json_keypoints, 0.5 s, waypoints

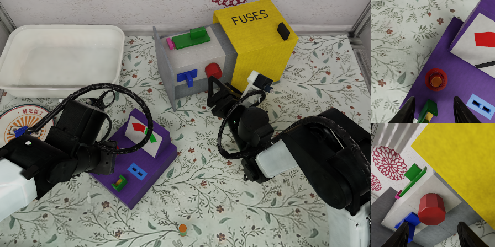R 467 -92 105, 95 31 -1, 22 -68 -70, 60. L 276 191 104, 46 -7 -89, -13 -99 1, 47. Camera 15 5 708, 49 -1 -87, -1 -100 0
{"right": {"points": [352.9, -129.2, 105.8, 458.2, -64.6, 133.0, 475.5, -118.6, 76.8]}, "left": {"points": [221.6, 199.4, 210.3, 271.9, 158.0, 104.2, 280.6, 224.0, 103.5]}}

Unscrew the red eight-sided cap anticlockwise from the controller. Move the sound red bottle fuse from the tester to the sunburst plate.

{"right": {"points": [380.0, -119.7, 107.9, 485.3, -55.6, 135.9, 502.8, -109.4, 79.6]}, "left": {"points": [234.1, 194.7, 186.4, 288.3, 152.6, 82.5, 298.1, 218.5, 82.2]}}
